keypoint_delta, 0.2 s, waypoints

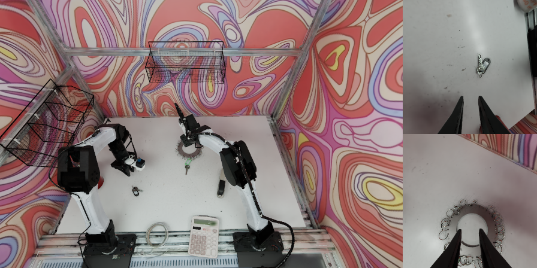R -78 795 612, -32 81 49, 84 0 54, 28. L -349 801 413, 17 93 -32, -36 -24 -90, 25. Camera 873, 0 77 63, 100 0 0

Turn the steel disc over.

R501500500503500503495500498 L500505493506484475509489462
